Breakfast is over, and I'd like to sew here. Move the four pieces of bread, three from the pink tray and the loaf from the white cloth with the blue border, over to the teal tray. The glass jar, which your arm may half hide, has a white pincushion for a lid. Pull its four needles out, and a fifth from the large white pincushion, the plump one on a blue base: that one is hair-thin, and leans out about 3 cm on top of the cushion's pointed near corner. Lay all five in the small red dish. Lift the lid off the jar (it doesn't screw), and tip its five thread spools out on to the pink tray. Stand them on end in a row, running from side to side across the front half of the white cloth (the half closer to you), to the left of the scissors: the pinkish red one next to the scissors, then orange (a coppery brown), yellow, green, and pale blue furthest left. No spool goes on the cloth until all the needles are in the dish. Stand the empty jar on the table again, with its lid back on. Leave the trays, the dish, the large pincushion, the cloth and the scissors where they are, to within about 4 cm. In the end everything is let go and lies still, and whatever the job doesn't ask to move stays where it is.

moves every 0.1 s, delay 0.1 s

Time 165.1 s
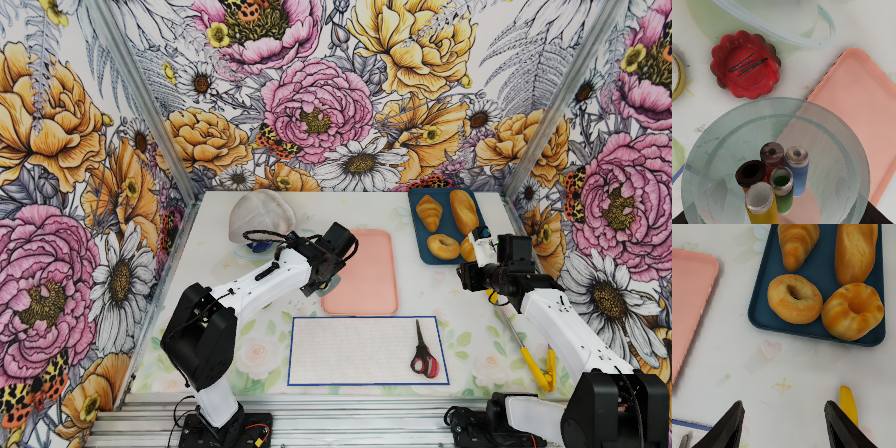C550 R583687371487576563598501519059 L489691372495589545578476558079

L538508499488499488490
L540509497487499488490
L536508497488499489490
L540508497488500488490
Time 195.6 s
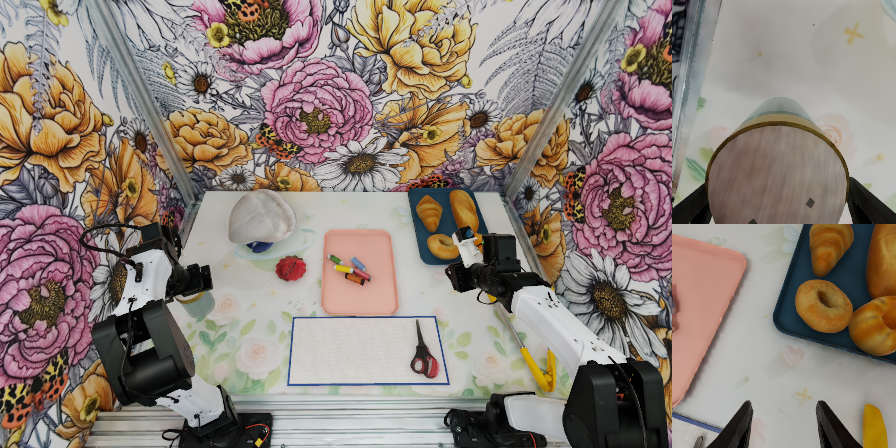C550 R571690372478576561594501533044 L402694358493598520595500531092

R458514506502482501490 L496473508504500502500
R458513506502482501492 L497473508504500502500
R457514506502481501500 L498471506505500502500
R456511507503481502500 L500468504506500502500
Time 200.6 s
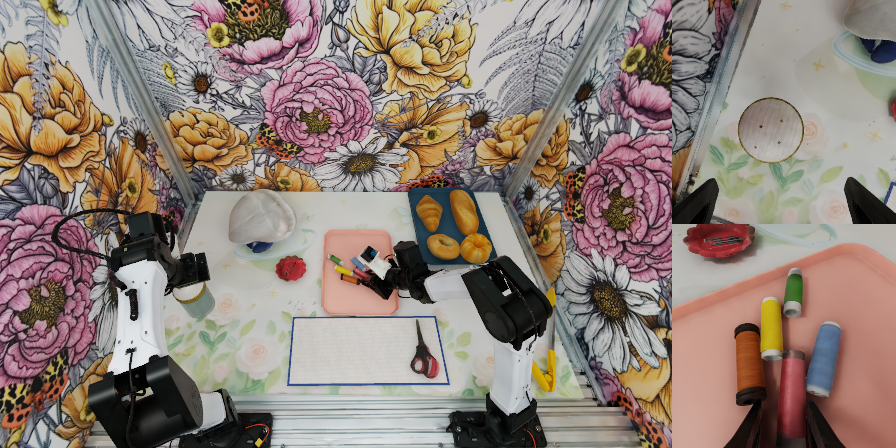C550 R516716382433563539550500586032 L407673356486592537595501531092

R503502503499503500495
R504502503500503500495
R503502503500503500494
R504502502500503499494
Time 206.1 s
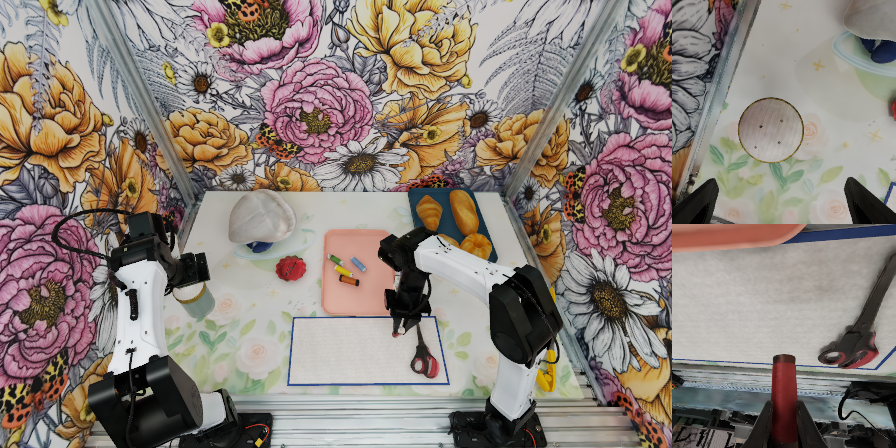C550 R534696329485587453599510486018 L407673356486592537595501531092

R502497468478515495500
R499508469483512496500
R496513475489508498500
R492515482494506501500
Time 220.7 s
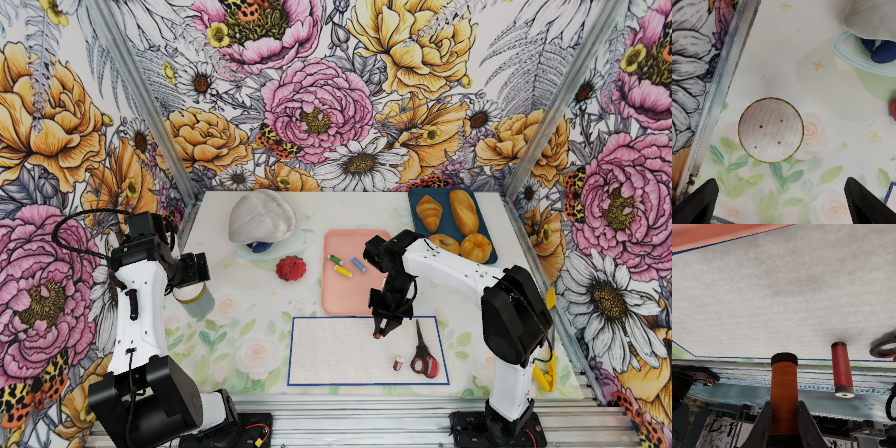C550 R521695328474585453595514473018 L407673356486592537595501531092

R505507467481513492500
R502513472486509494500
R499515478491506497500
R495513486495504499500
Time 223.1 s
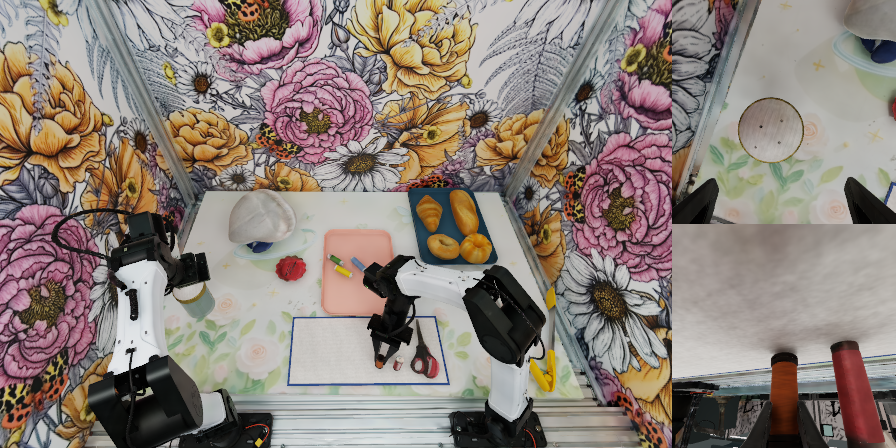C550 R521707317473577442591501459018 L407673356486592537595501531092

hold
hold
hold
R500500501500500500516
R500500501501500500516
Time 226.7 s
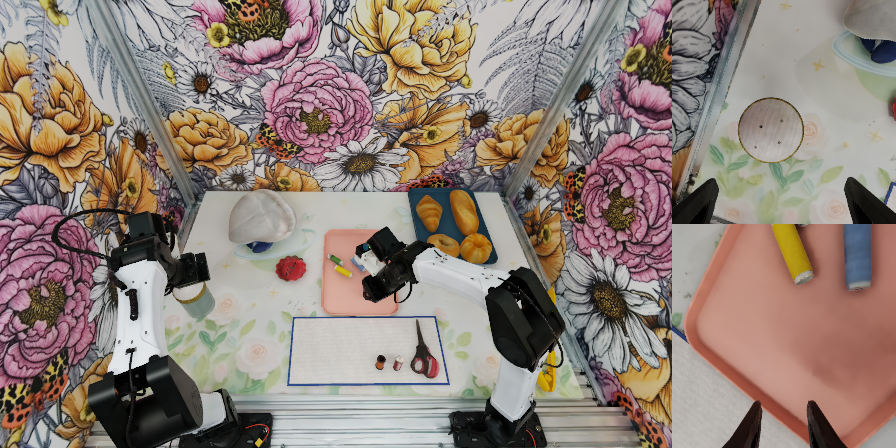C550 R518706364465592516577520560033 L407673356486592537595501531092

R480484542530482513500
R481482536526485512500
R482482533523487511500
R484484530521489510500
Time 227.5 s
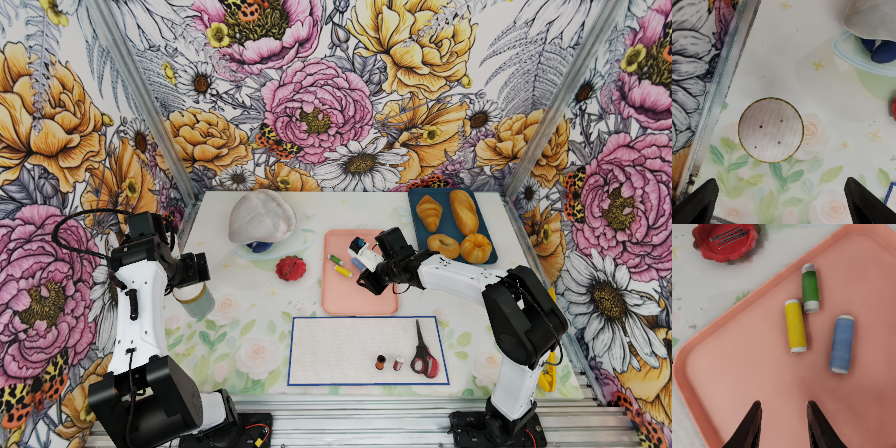C550 R513705375448580531560507580033 L407673356486592537595501531092

R490496520513493506500
R491497519512493506500
R492496517510495505500
R493495515509496504500
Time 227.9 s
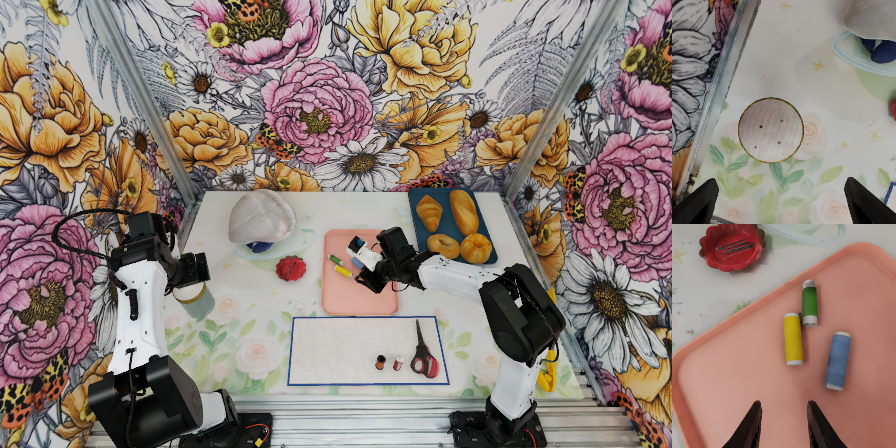C550 R512706377445577533555504583033 L407673356486592537595501531092

R494494514508497504500
R494495513507498504500
R495496512506499504500
R496496511505499503500
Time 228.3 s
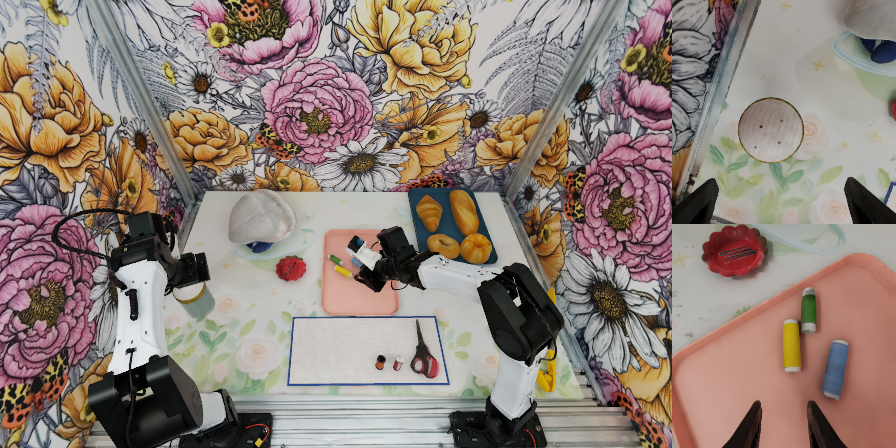C550 R511705379443575534554503584033 L407673356486592537595501531092

R497496508504499502500
R498496505503500502500
R498496503
R499498501
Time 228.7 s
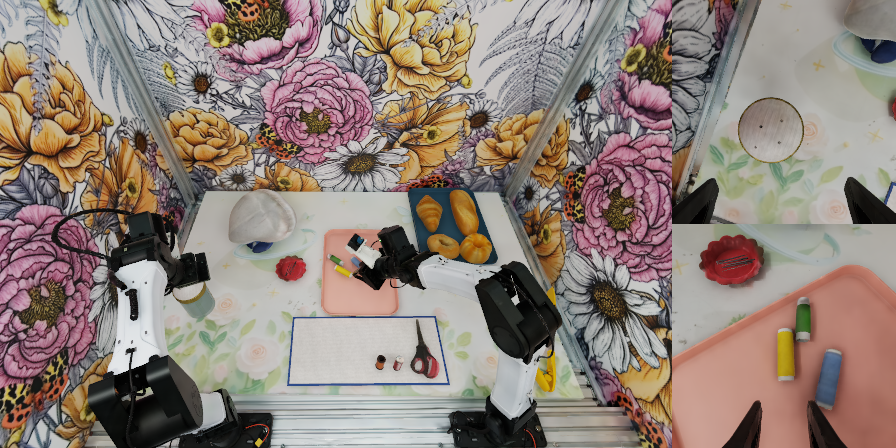C550 R510704381441572536553501585033 L407673356486592537595501531092

hold
hold
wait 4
R493506502501499502500
R486512505503499505500
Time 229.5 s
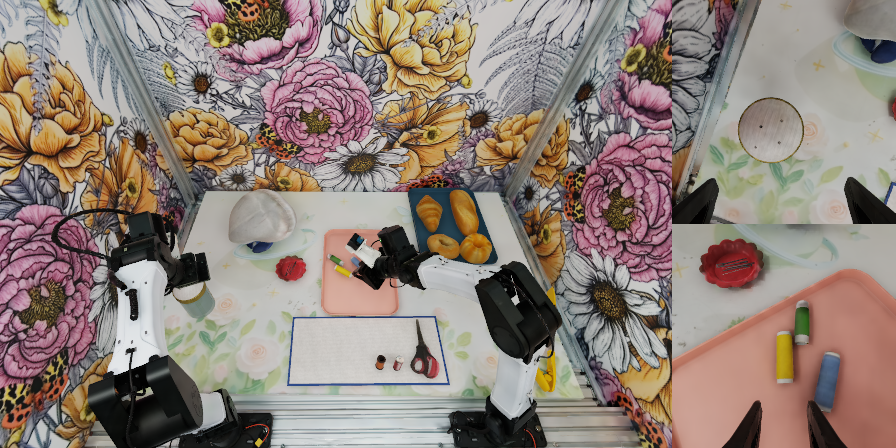C550 R510704381441572537553500585033 L407673356486592537595501531092

R481518508505498507500
R481520509505499508500
R482513509505499508500
R483505509505499507500
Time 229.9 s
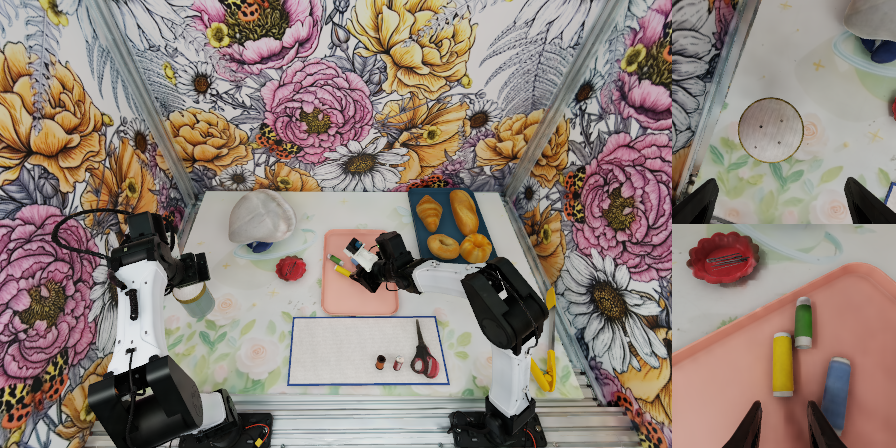C550 R508713384438569538553501585033 L407673356486592537595501531092

R485502507505499506500
R487503505504499504500
R490504503502499503500
R491505502
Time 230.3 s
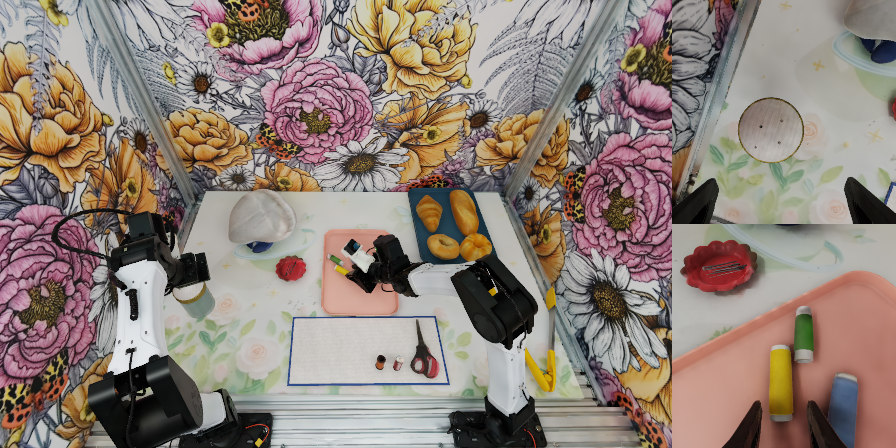C550 R505714386435565540553500585033 L407673356486592537595501531092

R492506502
R492507502
R491506502
R492503502
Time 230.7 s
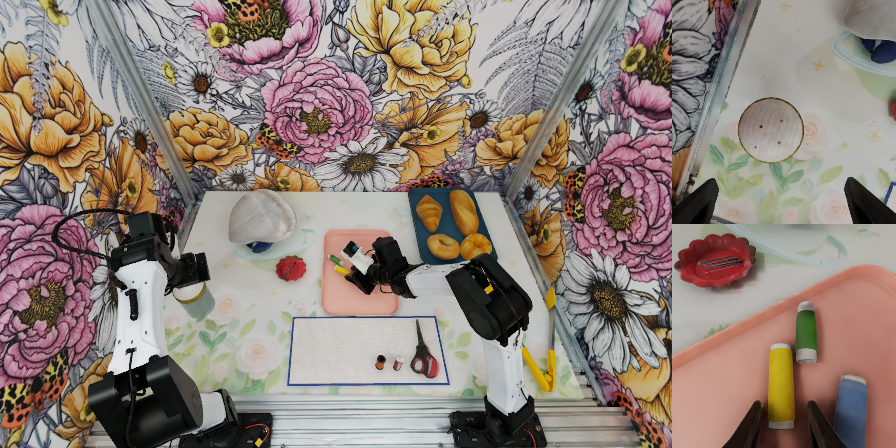C550 R505717386435565540553501585033 L407673356486592537595501531092

R492499502
R493499501501499501495
R493499501501499501495
R493499501501499501494
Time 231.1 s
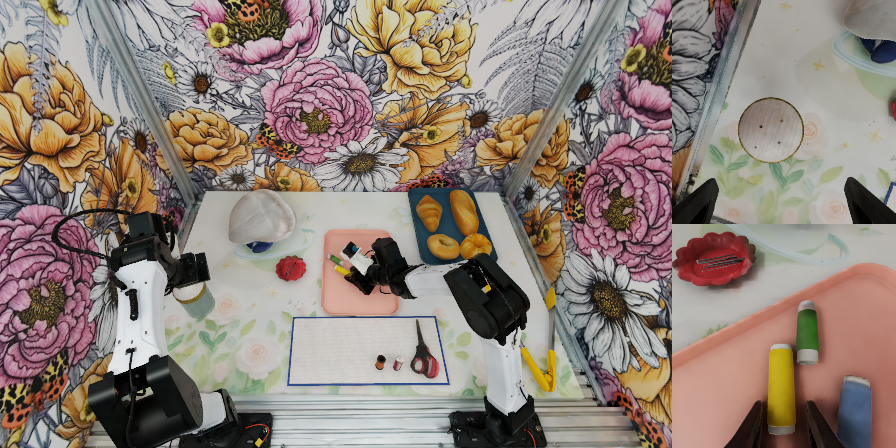C550 R504717386435565540553501585029 L407673356486592537595501531092

R494499501501499501494
R495499501501499501494
R496499501501500501494
R498499501500500500494
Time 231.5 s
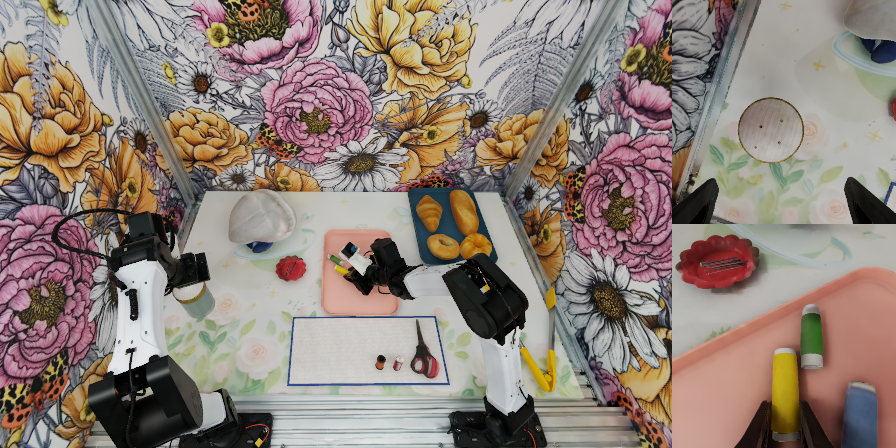C550 R503717386434564540552500585021 L407673356486592537595501531092

R499499501500500500494
R500499502500500500494
R501500501500500500494
R501500500500500500495
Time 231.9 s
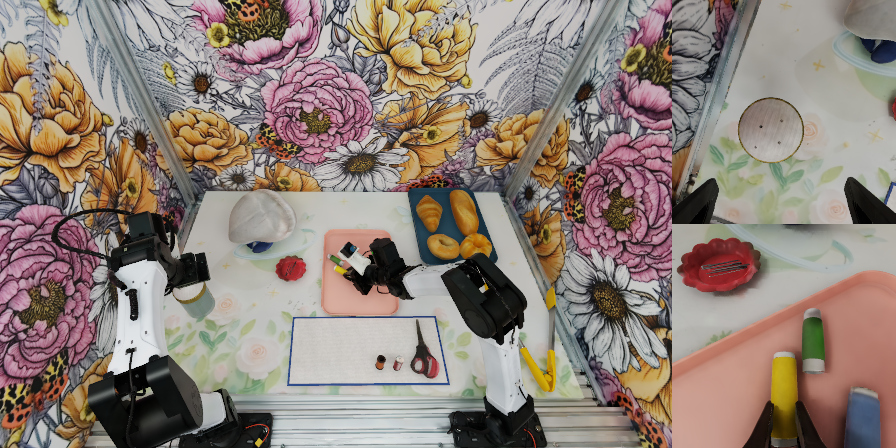C550 R502717386434563540552500585016 L407673356486592537595501531092

R501500500500500500495
R501500500500500500507
hold
hold
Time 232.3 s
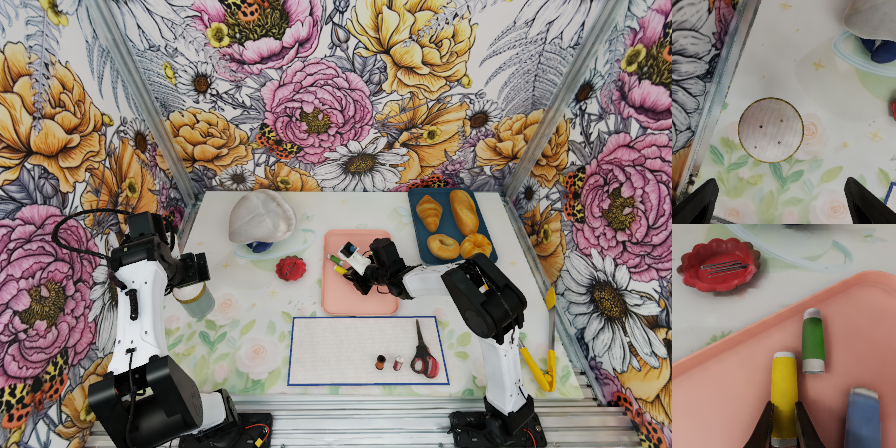C550 R502717386434563540552500585016 L407673356486592537595501531092

hold
R500487499
R500474499
R501457498499501499500
R502441496499502499500
R502441491495506499500
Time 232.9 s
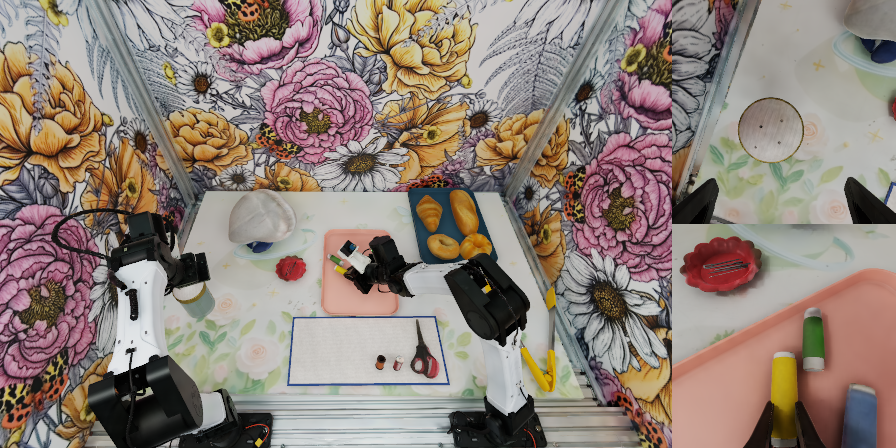C550 R503712385435566538552502585016 L407673356486592537595501531092

R504452483489510497500
R507476475482513494500
R511493470478515492500
R514499470477516491500
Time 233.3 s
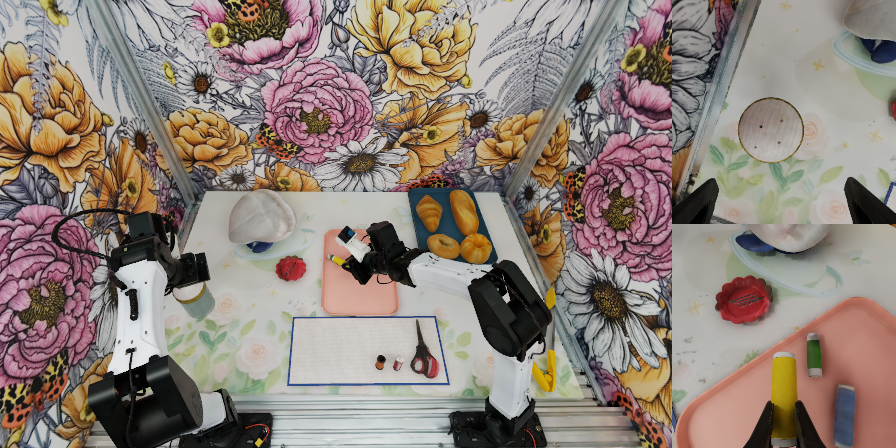C550 R501700380439571535559511580016 L407673356486592537595501531092

R515496471478517491500
R513490472479518492500
R513486473480518493500
R513486472480518493500
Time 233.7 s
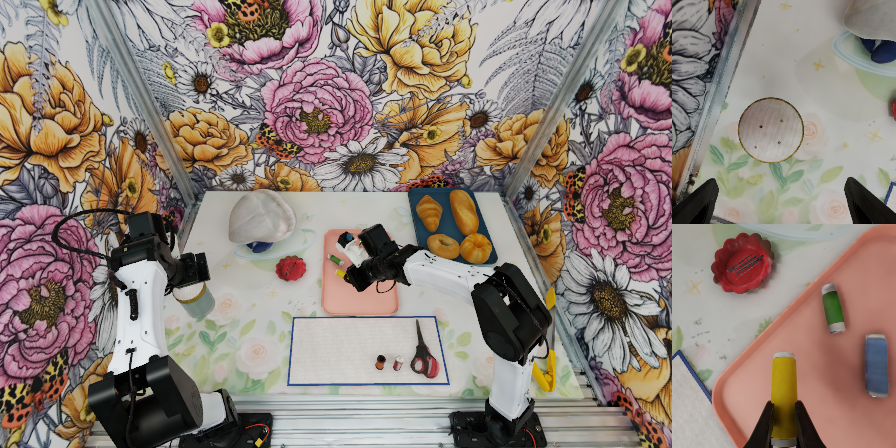C550 R503702371449583524570523567016 L407673356486592537595501531092

R514487471480518492500
R514488470480517492500
R514489469480517491500
R515491469480517491500
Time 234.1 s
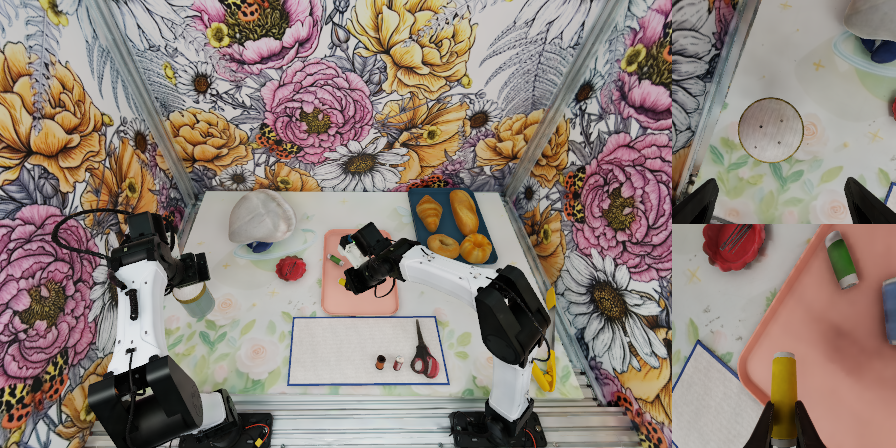C550 R504700363457589513581531550016 L407673356486592537595501531092

R515493468479517490500
R515496467478517490500
R515498467477517490500
R515502466476516489500
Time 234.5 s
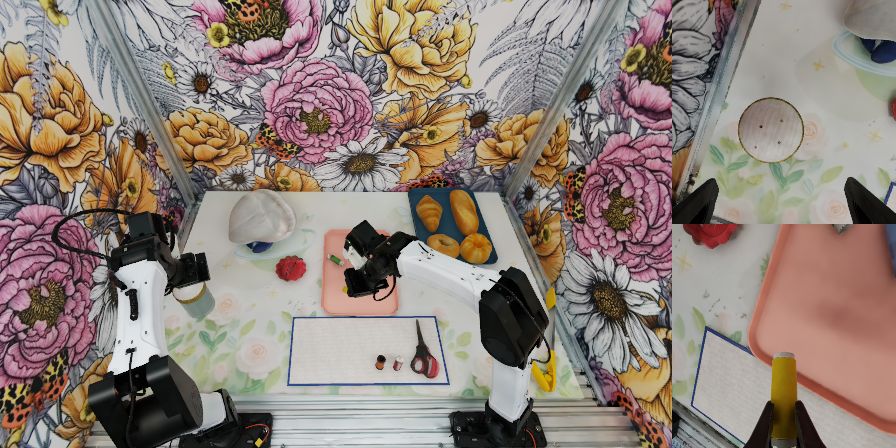C550 R506696356464593503589533531016 L407673356486592537595501531092

R514504464475516489500
R514503462475515490500
R513500462475515490500
R512499462475515490500
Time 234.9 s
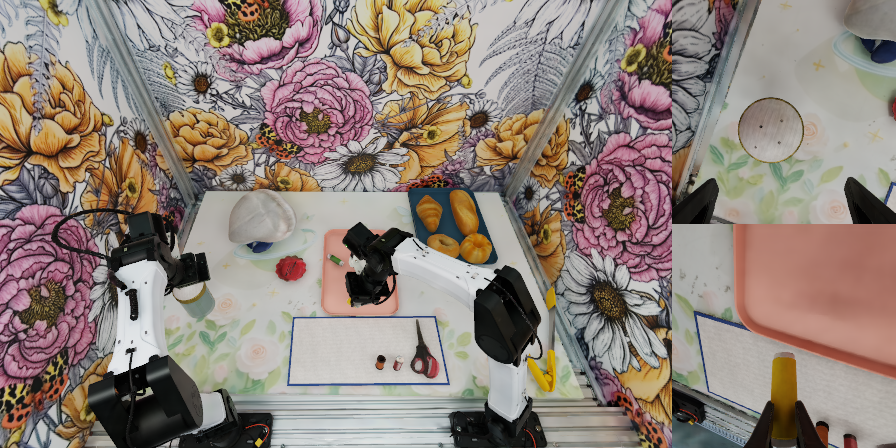C550 R508696347470594488594532511016 L407673356486592537595501531092

R511498463475515490500
R512498462475515490500
R512498461474515490500
R512496462474515490500
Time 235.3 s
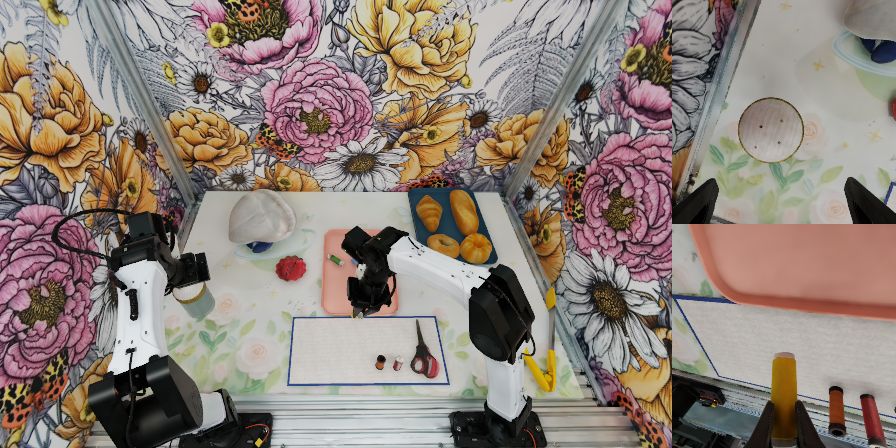C550 R509696339472592472596526491016 L407673356486592537595501531092

R511496462474515490500
R511495462475515490500
R512494462474515490500
R511500460475514490500
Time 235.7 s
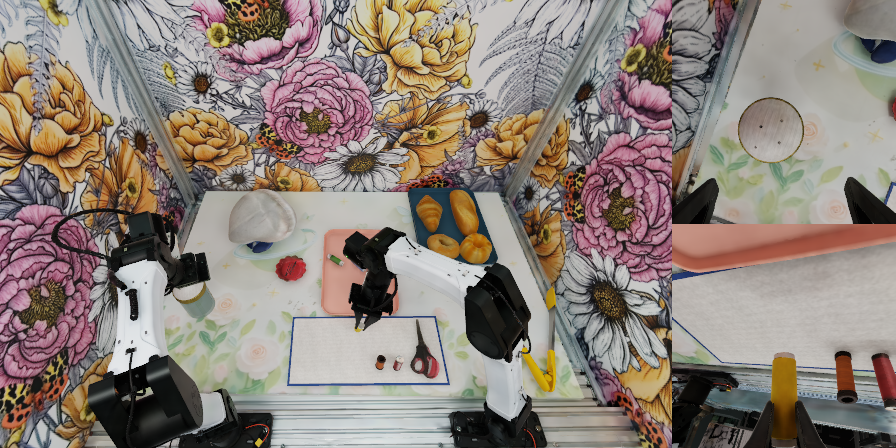C550 R509694332471586458594518473016 L407673356486592537595501531092

R511507456475513489500
R508516460480509490500
R504518467486506493500
R501517476491504496500
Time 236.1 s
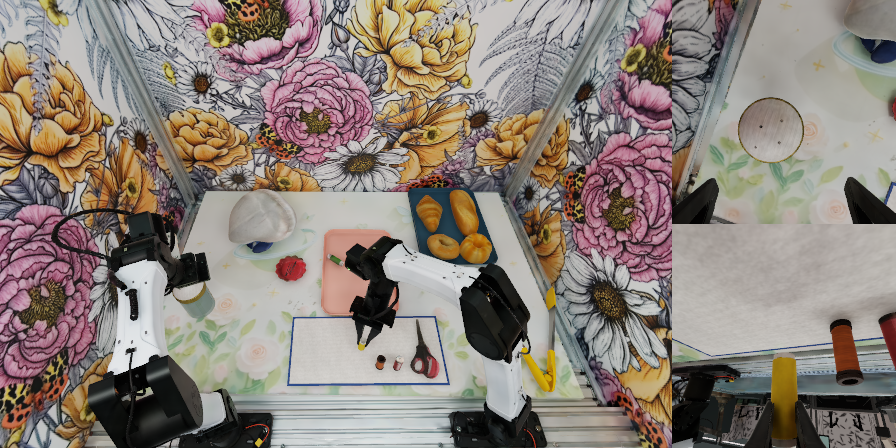C550 R510698322472579446592506461016 L407673356486592537595501531092

R501516483494502497500
R502514487496502497500
R503513489497501497500
R505513488496501496500
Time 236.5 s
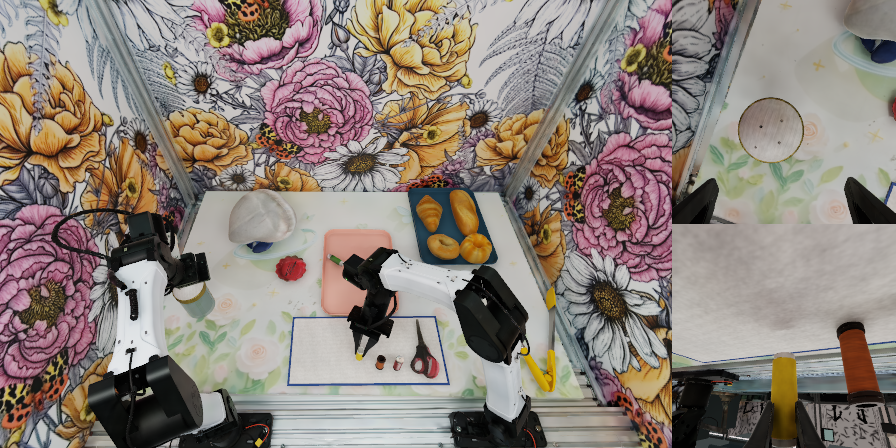C550 R508702320471578445591505460016 L407673356486592537595501531092

R506510490496500496500
R506509490496500496500
R507510490496500496500
R508511490496500496500
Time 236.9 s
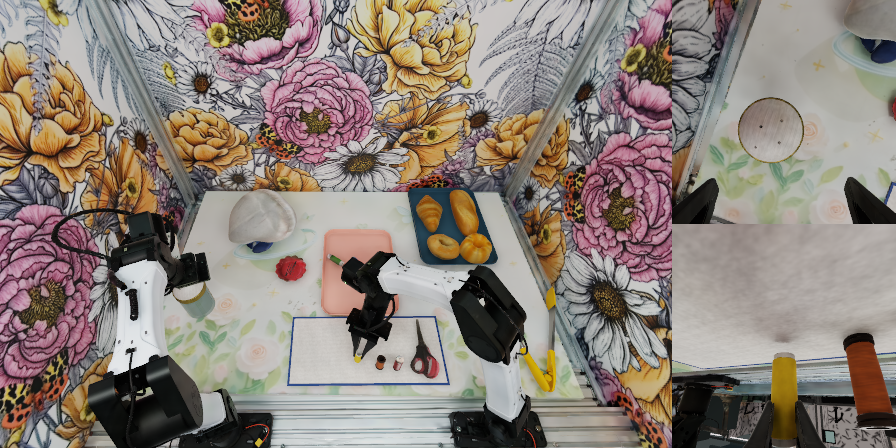C550 R508705319470579446591506459016 L407673356486592537595501531092

R509510490496500496500
R508507490496500496500
R508505490496500496500
R508503490495500496500
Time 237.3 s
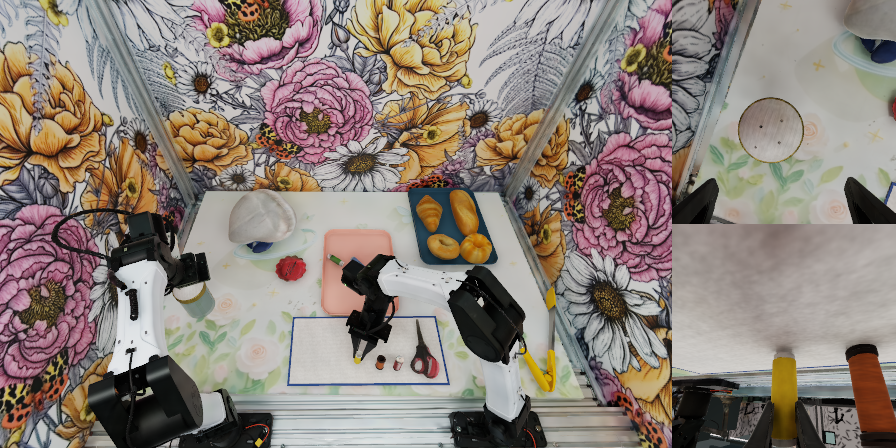C550 R508706320470579446591507459016 L407673356486592537595501531092

R509503489495500496500
R510503489495500495500
R509502490496500496500
R506500493497499496500
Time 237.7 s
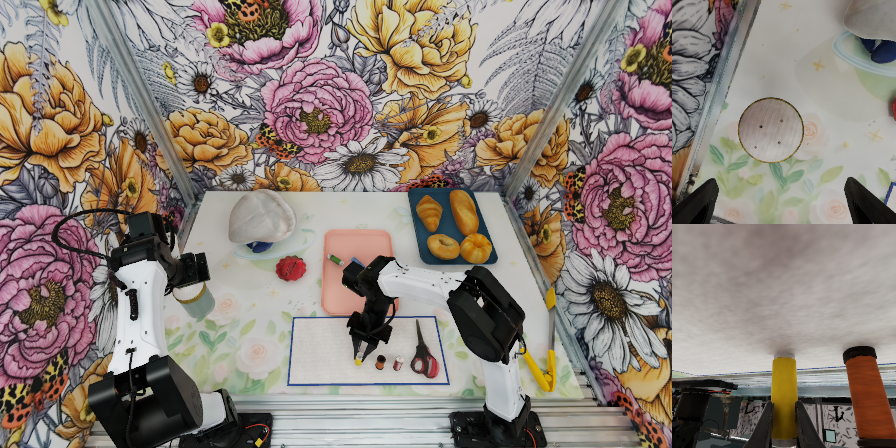C550 R509707318471578445591504459016 L407673356486592537595501531092

R504499495498500497500
R503499497
R502499500
hold
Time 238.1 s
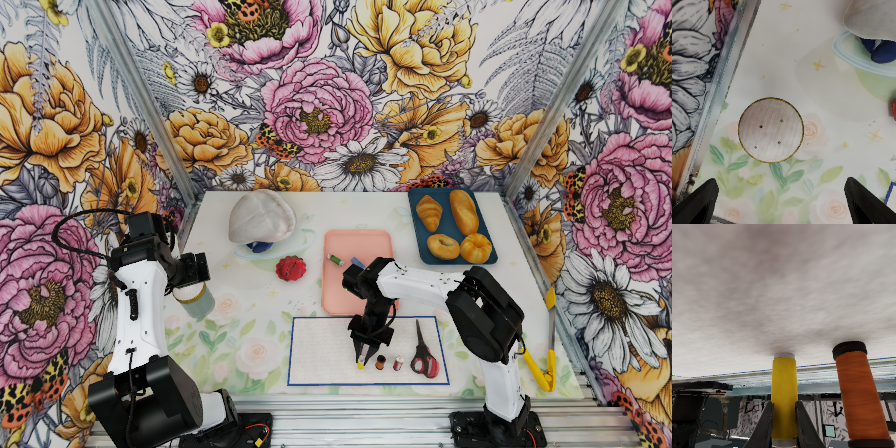C550 R510707317473577443591501459016 L407673356486592537595501531092

hold
hold
hold
hold
R500500501501500501518
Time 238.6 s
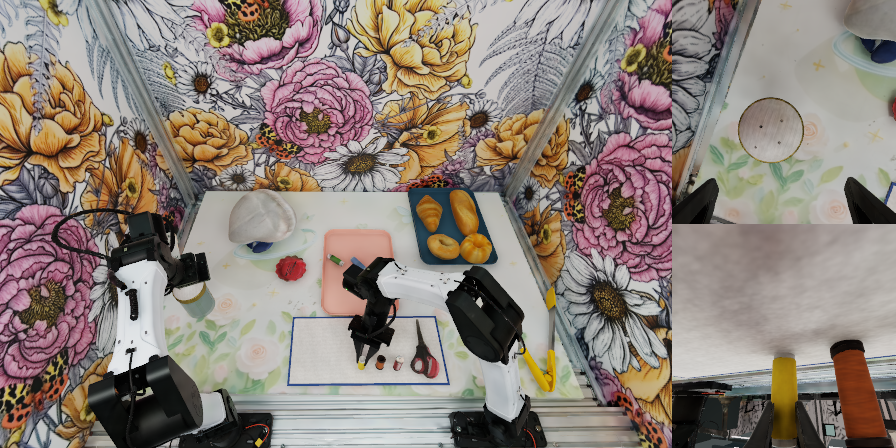C550 R510707316474577442591501459016 L407673356486592537595501531092

R500500501501499501518
R500500501500499501511
hold
hold
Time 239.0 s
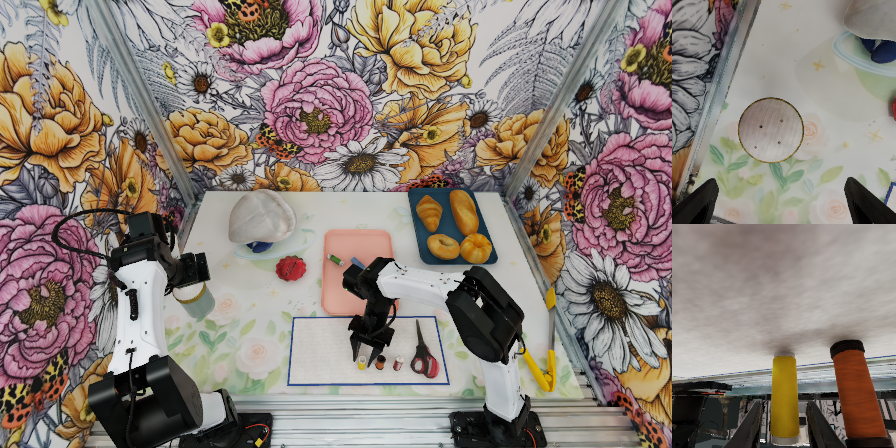C550 R510707316474577442591501459033 L407673356486592537595501531092

hold
R504497510500500500500
R508493520
R513483531503498499500
R516475536507496498500
R520466536512490495500
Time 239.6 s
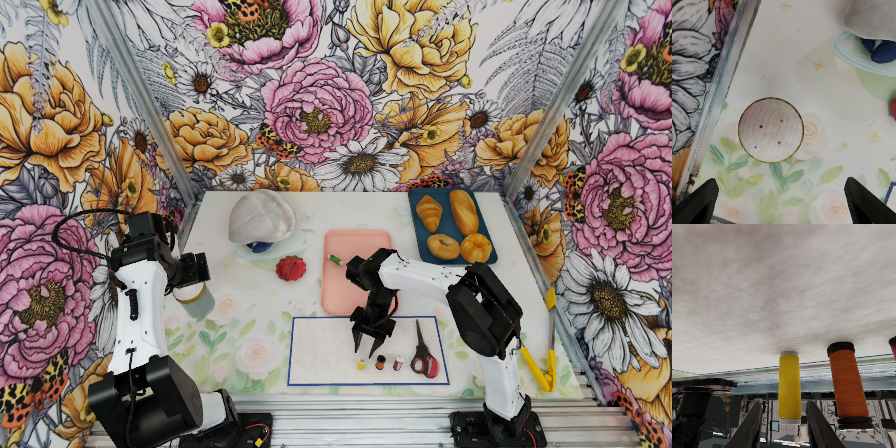C550 R511703325472579445591503459033 L407673356486592537595501531092

R523461534516487493500
R522471532518485493500
R521484530519484494500
R518498528520484496500
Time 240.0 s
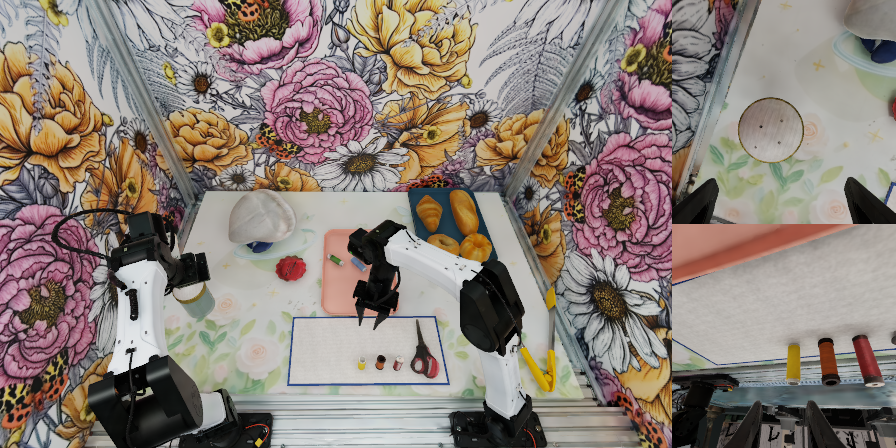C550 R515693335480588457596508472033 L407673356486592537595501531092

R513504529521484499500
R508505533524485502500
R505504536526485505500
R503501539528485506500
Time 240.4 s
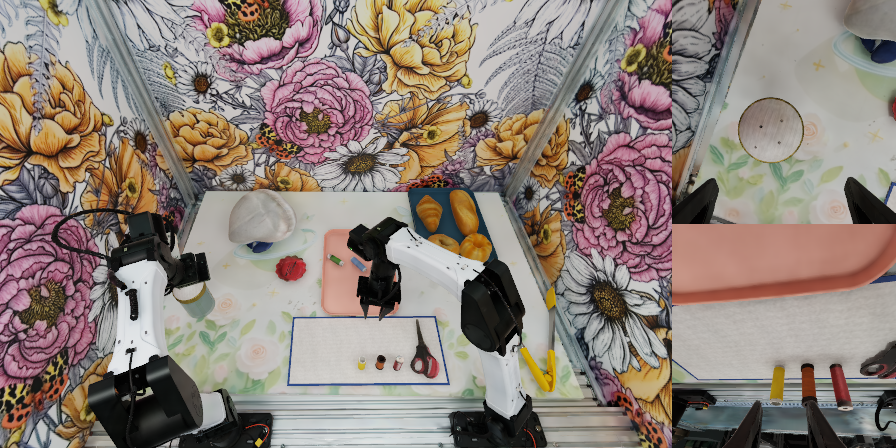C550 R518697341487594469599509488033 L407673356486592537595501531092

R501498542529484508500
R499497543530484508500
R498497543530484508500
R497497544530485509500
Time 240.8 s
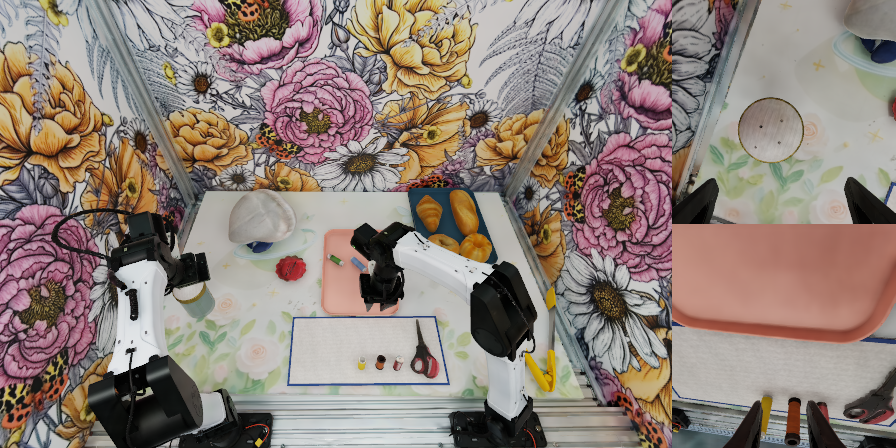C550 R520700349486598487599515506033 L407673356486592537595501531092

R496495546531485509500
R495493547532485509500
R494491548532485509500
R493490548533484510500
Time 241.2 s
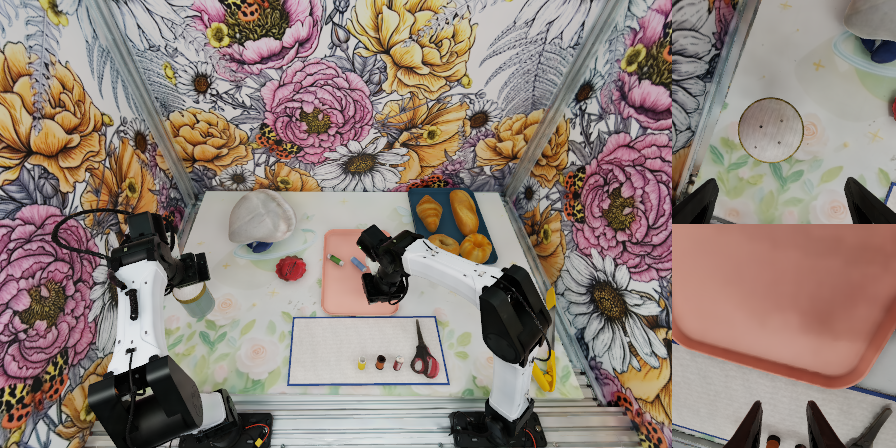C550 R521703357482598504595517525033 L407673356486592537595501531092

R493489549533484510500
R493487549533485510500
R491485550534485511500
R490482550534485511500
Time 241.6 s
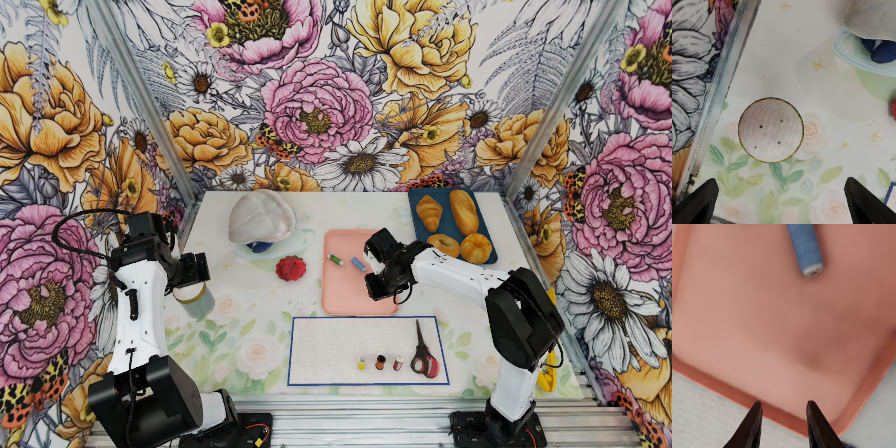C550 R522707365474594521589515542033 L407673356486592537595501531092

R490480548533486510500
R489476542528488510500
R488475537526490510500
R489475533524491509500
